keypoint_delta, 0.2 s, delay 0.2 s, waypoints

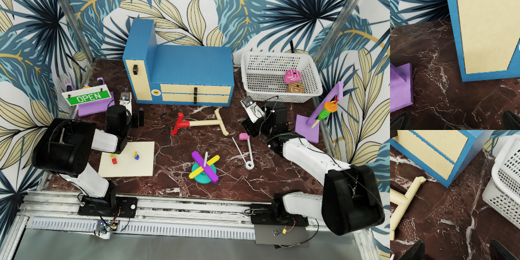R 234 724 510, -22 57 79, 79 -37 48, 63. L -259 775 569, -3 41 91, 99 14 -2, 90. Camera 848, 2 86 52, 100 -2 0

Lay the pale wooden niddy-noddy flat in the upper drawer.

R468497517503530453445528477
